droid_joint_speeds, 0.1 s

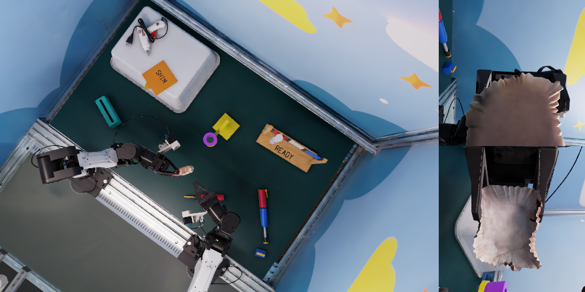R joints 10 55 23 17 -63 -101, 221 -113 221, 28 95 -12, 9 9 99, 88. L joints -40 90 25 69 42 -101, 217 -23 205, 15 -99 5, 13 7 99, 57. Camera 313 -144 1471, 6 4 -100, 58 -81 0

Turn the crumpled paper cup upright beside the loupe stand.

[0.00, 0.00, 0.00, 0.00, 0.00, 0.00, 0.04, 0.01, 0.01, 0.01, 0.02, 0.03, -0.01, 0.44]
